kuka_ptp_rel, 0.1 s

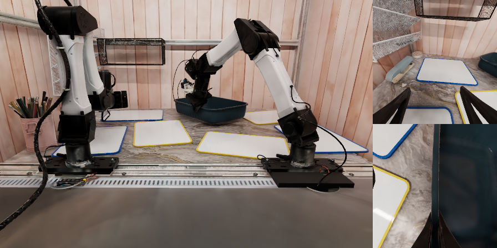R joints 34 125 96 -31 11 -8, 461 -31 62, 50 12 -86, 57 -79 22, 10. L joints -1 90 14 66 -8 -5, 375 323 123, 98 13 -18, 15 -99 6, 94. Camera -591 5 314, 96 1 -29, 1 -100 0

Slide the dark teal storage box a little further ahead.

R: PTP_REL {A1 -1.53, A2 -0.34, A3 -0.37, A4 -0.25, A5 -3.33, A6 -4.27}
R: GRIP(0.0)
